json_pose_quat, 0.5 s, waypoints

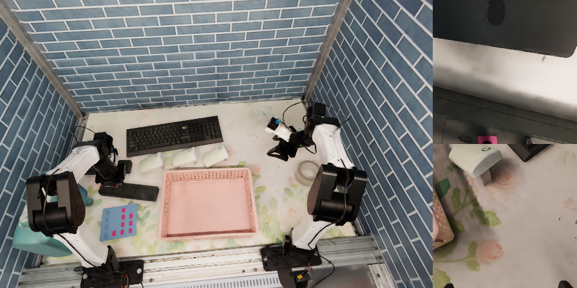R 361 -297 161, 33 58 -75, 87 -50 0, 73. L 317 320 44, -2 0 -100, 10 -99 0, 23. Camera -119 -46 904, 57 -4 -82, -9 -100 -1
{"right": {"position": [0.361, -0.297, 0.161], "rotation": [0.180, -0.809, -0.468, -0.308], "gripper": 0.073}, "left": {"position": [0.317, 0.320, 0.044], "rotation": [0.001, 0.999, 0.052, -0.009], "gripper": 0.023}}

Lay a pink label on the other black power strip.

{"left": {"position": [0.283, 0.314, 0.105], "rotation": [-0.001, 0.999, 0.052, -0.002], "gripper": 0.024}}
